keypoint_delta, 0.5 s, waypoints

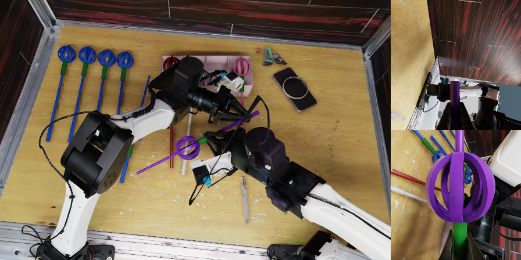R 47 664 270, -65 46 60, -16 -86 48, 15. L 141 677 334, 92 6 -38, 9 -99 6, 11. Camera 846, 2 92 40, 100 -2 0

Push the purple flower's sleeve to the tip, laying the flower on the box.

R467498481502499502503507499 L533508518500505501500496502
